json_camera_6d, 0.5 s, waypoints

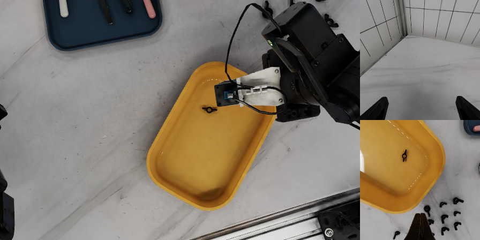R 140 -58 660, -24 -7 97, -14 -98 -11, 3. L -388 -30 689, -56 -70 44, 79 -61 5, 91. Camera 772, -1 -15 -99
{"right": {"position": [0.140, -0.058, 0.660], "rotation": [-0.960, 0.165, -0.225, -0.143, -0.983, -0.111], "gripper": 0.003}, "left": {"position": [-0.388, -0.030, 0.689], "rotation": [-0.227, -0.377, -0.898, 0.794, -0.605, 0.054], "gripper": 0.091}}

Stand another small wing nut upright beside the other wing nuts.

{"right": {"position": [0.210, -0.054, 0.751], "rotation": [-0.970, 0.128, -0.209, -0.123, -0.992, -0.041], "gripper": 0.000}, "left": {"position": [-0.388, -0.030, 0.689], "rotation": [-0.226, -0.376, -0.898, 0.794, -0.605, 0.054], "gripper": 0.092}}
